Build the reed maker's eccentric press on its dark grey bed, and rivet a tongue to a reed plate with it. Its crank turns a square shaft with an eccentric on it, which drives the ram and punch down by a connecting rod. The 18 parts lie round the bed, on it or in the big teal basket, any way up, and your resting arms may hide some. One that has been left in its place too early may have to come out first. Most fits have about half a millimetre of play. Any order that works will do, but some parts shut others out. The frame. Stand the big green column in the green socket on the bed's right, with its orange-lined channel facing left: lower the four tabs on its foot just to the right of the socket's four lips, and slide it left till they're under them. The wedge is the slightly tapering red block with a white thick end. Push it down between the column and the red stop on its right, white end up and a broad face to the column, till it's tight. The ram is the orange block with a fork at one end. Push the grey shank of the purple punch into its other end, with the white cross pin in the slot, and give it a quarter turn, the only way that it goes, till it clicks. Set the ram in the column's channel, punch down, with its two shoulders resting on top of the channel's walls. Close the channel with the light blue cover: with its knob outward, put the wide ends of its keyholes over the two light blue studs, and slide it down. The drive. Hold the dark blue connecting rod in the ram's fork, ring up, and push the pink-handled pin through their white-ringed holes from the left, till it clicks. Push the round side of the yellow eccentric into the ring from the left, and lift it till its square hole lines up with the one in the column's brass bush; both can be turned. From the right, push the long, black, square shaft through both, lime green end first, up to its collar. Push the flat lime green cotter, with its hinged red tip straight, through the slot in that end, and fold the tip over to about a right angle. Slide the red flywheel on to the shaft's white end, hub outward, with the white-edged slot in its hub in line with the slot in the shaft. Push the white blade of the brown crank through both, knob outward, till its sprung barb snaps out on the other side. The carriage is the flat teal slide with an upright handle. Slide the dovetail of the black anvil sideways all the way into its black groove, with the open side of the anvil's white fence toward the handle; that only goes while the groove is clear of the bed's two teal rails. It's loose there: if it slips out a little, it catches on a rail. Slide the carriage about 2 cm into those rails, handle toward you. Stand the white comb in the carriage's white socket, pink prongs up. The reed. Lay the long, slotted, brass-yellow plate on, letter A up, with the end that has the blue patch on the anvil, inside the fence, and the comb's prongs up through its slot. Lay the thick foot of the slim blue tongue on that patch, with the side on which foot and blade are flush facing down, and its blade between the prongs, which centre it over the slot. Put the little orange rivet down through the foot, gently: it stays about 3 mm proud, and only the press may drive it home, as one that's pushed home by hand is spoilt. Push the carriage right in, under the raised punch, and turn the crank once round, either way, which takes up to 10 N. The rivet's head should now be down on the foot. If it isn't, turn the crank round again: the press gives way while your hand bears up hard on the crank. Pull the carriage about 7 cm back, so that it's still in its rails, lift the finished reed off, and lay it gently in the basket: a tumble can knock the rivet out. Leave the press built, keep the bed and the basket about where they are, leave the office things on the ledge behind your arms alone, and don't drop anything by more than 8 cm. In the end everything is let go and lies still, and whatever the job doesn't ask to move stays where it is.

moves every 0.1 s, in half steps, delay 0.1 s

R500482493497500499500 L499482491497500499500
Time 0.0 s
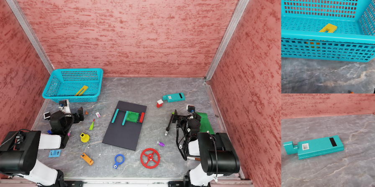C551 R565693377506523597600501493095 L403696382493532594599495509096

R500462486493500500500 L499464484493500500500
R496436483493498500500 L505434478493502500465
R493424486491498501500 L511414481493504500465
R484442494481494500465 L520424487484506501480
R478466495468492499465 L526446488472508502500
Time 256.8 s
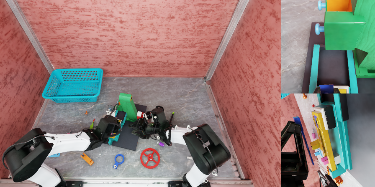C551 R487696350411542516536589473044 L466698368517552584598502479015

R496482501508496504500 L518502502502504496500
R497486502 L516498502
R499490503 L516498502
R501492504 L514498503
R501492504 L513498501
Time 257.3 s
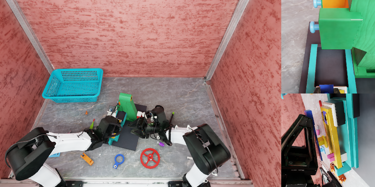C551 R487695350409539516535590476044 L467699368518552583598501478015

R499494503 L511498502
R499496503 L508496502
L506496501
L504496502
hold
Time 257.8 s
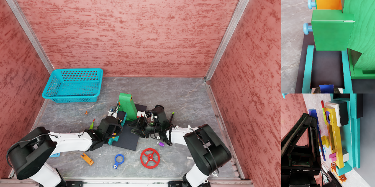C551 R487694350409539516535591477044 L468699368519551584597500477015

hold
hold
hold
hold
hold
hold
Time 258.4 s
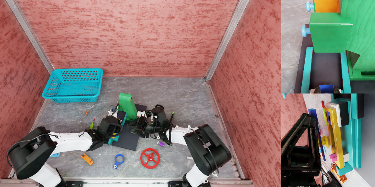C551 R487694350409539516535591477044 L468698368519551584597500477015

hold
L497504495
L497506492501500497500
L496508486
L493512483
L491516482
L488514486
L489512491
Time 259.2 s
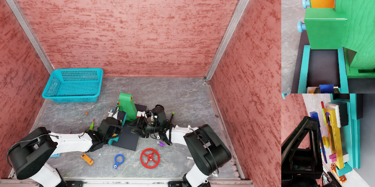C551 R487694350409539516535591477044 L469699367521550584597500476015

L489512491
L487514492
L487516492
L489514491
L489516491
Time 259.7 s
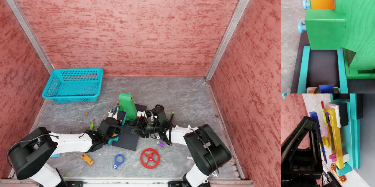C551 R487694350409539516535591477044 L469698367521549584597499476015

L486516490
L486516490
L490514492
L495504496
hold
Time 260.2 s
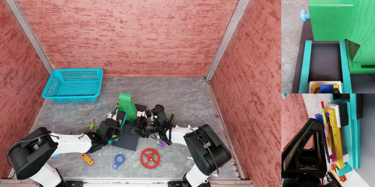C551 R487694350409539516535591477044 L468701366521551584597499476015

hold
hold
hold
hold
hold
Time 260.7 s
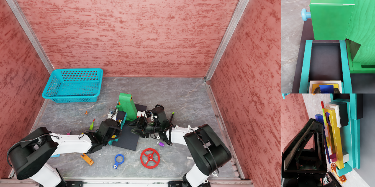C551 R487694350409539516535591477044 L468701366520551584597499477015

hold
L500500500
hold
L500502500
L500504500
L500506500
L500508500
L501510502
L501512502
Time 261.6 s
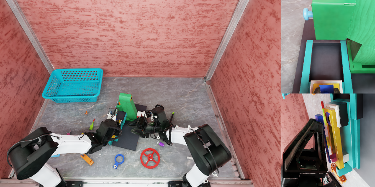C551 R487694350409539516535591477044 L468701366520550584597499477015

L500514500
L500516500
L500514500
L500514500
L499514498
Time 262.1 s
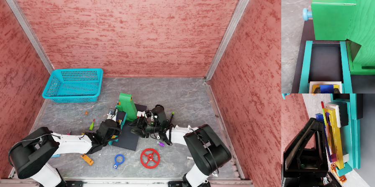C551 R487694350409539516535591477044 L468701366521549585597498477015

L499514498
L499514498
L499514498
L496512498
L496510498
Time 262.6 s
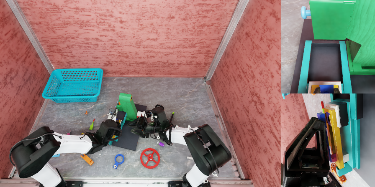C551 R487694350409539516535591477044 L468702366521549584597498477015

L496508498
L496506498
L496506498
L496506498
L499506498
L499504498
L499504498
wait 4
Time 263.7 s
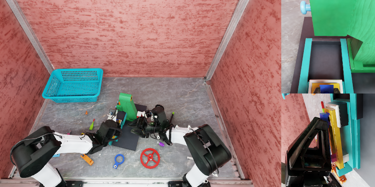C551 R487694350409539516535591477044 L467703366520551584597500477015

L504494502
L504494502
L502494503
L503494505
L502494506
L504494507
L504494507
L504494507
L504494507
L504494507
L504494507
L504496507
L503494505
L503494505
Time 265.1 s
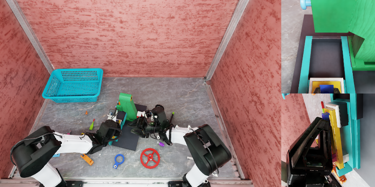C551 R487694350409539516535591477044 L468703366520551583597499477015

L502496503
L502496503
L502496503
L501496502
L501496502
L501496502
L501496502
L501496502
L501496502
L501496502
L500498500500500500490
L500500500
L500500500500500500514
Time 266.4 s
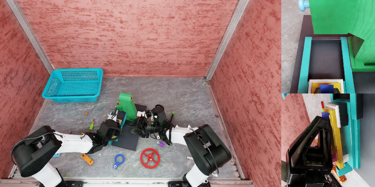C551 R487694350409539516535591477044 L468703366521551583597499476014

L500500500500500500509
L500500500500500500506
hold
hold
hold
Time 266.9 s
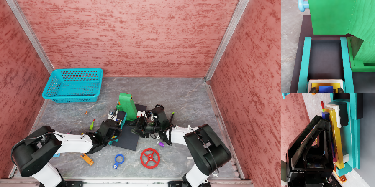C551 R487694350409539516535591477044 L468703366521551583597499476023

hold
L498496489
L497494478498500501500
L491486465
L484480458
L480478456
L477490465498496504500
L475494459496496505500
L473492448496496505500
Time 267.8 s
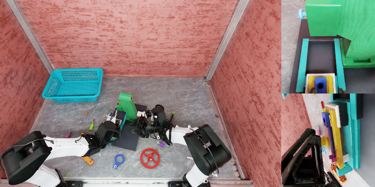C551 R487694350409539516535591477044 L468698362523550584597498475023

L475492454496496505500
L477498469498494504500
L475510483496492505500
L477518487496494508500
L481516486497496507500
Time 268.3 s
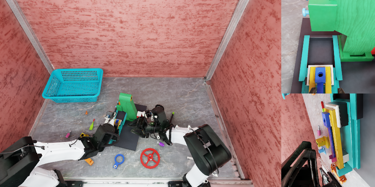C551 R487694350409539516535591477044 L467695358523550584597498475023

L481514486497496507500
L485510488498496504500
L490502492
L496496498
L497498499
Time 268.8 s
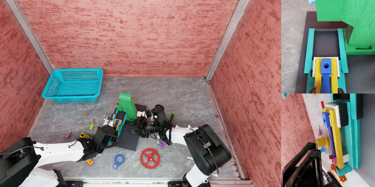C551 R487694350409539516535591477044 L465697356520551583597500477023

hold
hold
hold
hold
hold
L476492511500496500513
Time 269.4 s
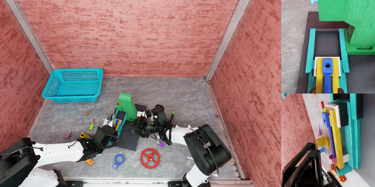C551 R487694350409539516535591477044 L465697356520551583597500477023

L451486523500490500513
L429482530500484500508
L419484537501482502500
L426492530498486504500
L429506530498488504500
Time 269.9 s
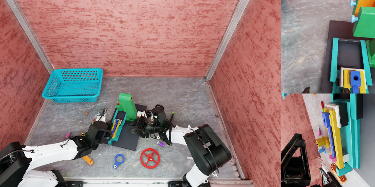C551 R487694350409539516535591477044 L452693362510549587599498490035

L427512531498488504500
L428516533498490501500
L432518535502490499500
L437518539505490497500
L444522539506492498500
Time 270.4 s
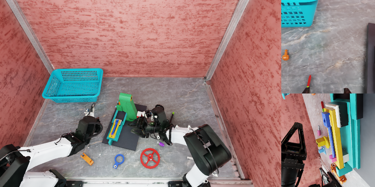C551 R487694350409539516535591477044 L435696367497551586600500503035

L447534540504492499500
L454536535504494499500
L462532533506496498500
L472522530508498497500
L486508526508502497500
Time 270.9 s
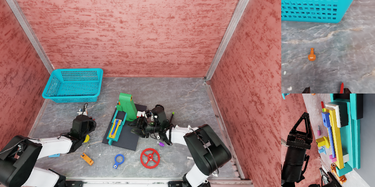C551 R487694350409539516535591477044 L423705372488552585599501513035

L491504523508502497500
L490506518505502497500
L488514515
L488518510502502499500
L491516511
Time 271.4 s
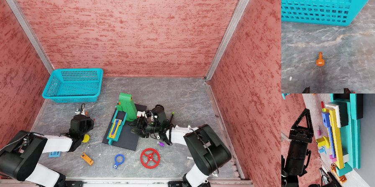C551 R487694350409539516535591477044 L419707374487550586599500515035

L492514510502502499500
L492510513
L492510513502502499500
L495510511
L500508507
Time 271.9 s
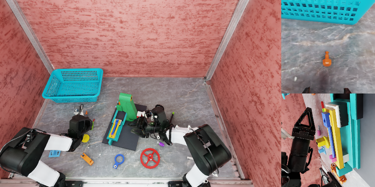C551 R487694350409539516535591477044 L417709374485550585599500517035

L504504507
L504504507
L503504505
L502504506
L502504506
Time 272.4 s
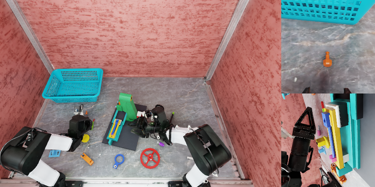C551 R487694350409539516535591477044 L417709375486550586599500516035

L501502504
hold
hold
hold
hold
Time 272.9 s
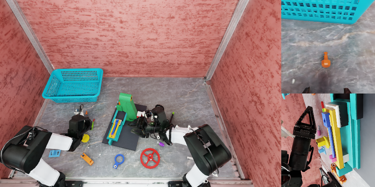C551 R487694350409539516535591477044 L417709375487550586599499515035

hold
L496510519500498500500
L494520535501496502500
L497518538
L500504540
L500490540509500499500
L499492542508500497500
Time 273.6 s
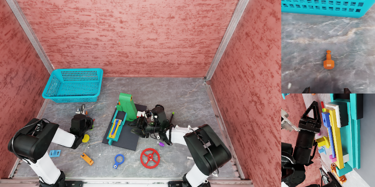C551 R487694350409539516535591477044 L416715379485552584599501517035

L500496536506500498500
L501498531
L503498527
L502498528
L502496525
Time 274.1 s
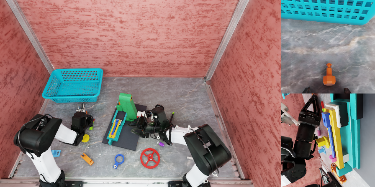C551 R487694350409539516535591477044 L415717383485551585599501517035

L501494523
L502494521
L502494518504500499495
L503494515502500499495
L503492512502500499495
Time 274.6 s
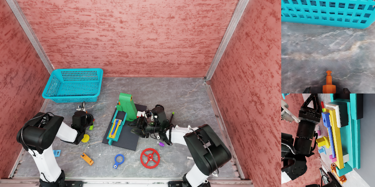C551 R487694350409539516535591477044 L415717386485550585599500517031

L504494509502500499495
L503496508502500499495
L502496506500500500495
L502496506500500500495
L502498503500500500495
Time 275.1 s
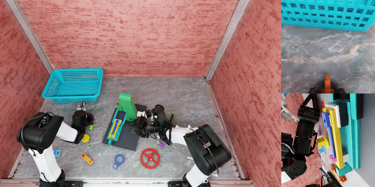C551 R487694350409539516535591477044 L415716387486549586599500517023

hold
L501504497
L501504497
hold
L502502499500500500495
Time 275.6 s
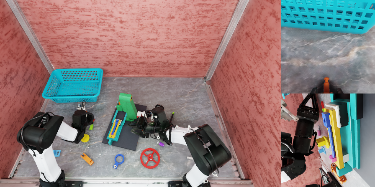C551 R487694350409539516535591477044 L415716387485550586599500517020

L500502500500500500495
L500500500500500500495
L500500500500500500495
L500500500500500500495
L500500500500500500495
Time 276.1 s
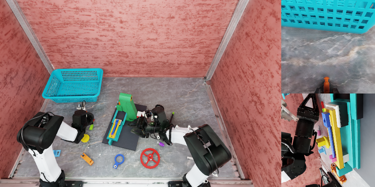C551 R487694350409539516535591477044 L415716387485550586599500517013

L500500500500500500495
L500500500500500500495
L500502500500500500508
L500500500
hold
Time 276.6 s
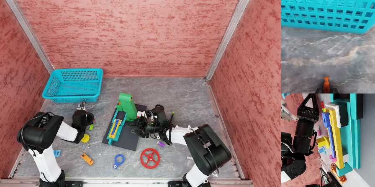C551 R487694350409539516535591477044 L415716387485550586599500517012

hold
L502484489497500499500
L506468479494500499500
L511454469488494493500
L513442465486490486500
L520456465477482479500
L522476468469478475500
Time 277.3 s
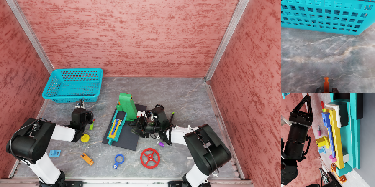C551 R487694350409539516535591477044 L418708384487554583598496519013

L523494466462474472500
L520504458459470470500
L520502453459470470500
L525494455460470469500
L530490454462470468500
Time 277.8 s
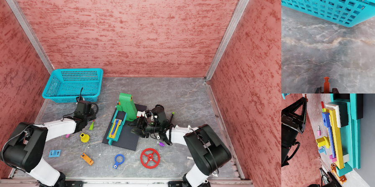C551 R487694350409539516535591477044 L424706381487573567592484535013

L532488455461470466500
L534490454459470467500
L535496451456472467500
L538504449455472468500
L538510446452474467500
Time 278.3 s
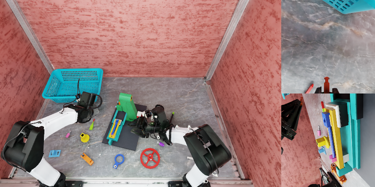C551 R487694350409539516535591477044 L431701379494585552581473553013

L541506446452474467500
L544500447452474467500
L547496447453474469500
L548496446453474469500
L550496445450474468500
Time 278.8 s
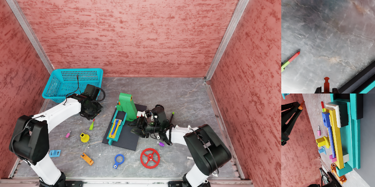C551 R487694350409539516535591477044 L440699376507594532566471570013

L550494445450472468500
L553492446450472468500
L555490445450474468500
L557486445451474465500
L558484447451474465500
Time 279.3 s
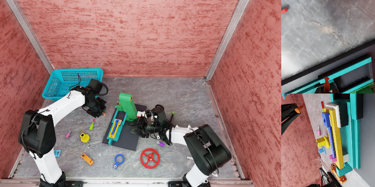C551 R487694350409539516535591477044 L450697374523596515548476584013

L561482448449474467500
L563480451449474467500
L563482454453476469500
L556484454455478472500
L546484457460482476500
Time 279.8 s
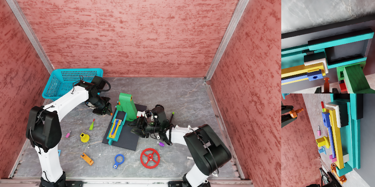C551 R487694350409539516535591477044 L461694371541591501532485594013

L533488464467488483500
L523498466473490489500
L516508466476494492500
L513514465478494493500
L511520466479496494500
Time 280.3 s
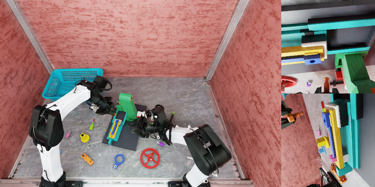C551 R487694350409539516535591477044 L465693371548588496526490596013

L510526467478496495500
L510526467479498497500
L508524468481498496500
L507518467482498498500
L504512466482498498500
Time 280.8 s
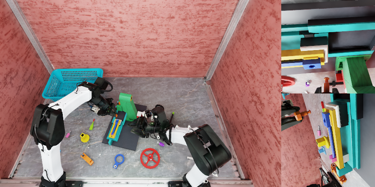C551 R487694350409539516535591477044 L466696370549587495524492597013

L505508468483498499500
L502508467483500499500
L502508467483500499500
L501508468484500498500
L498508475486500500500
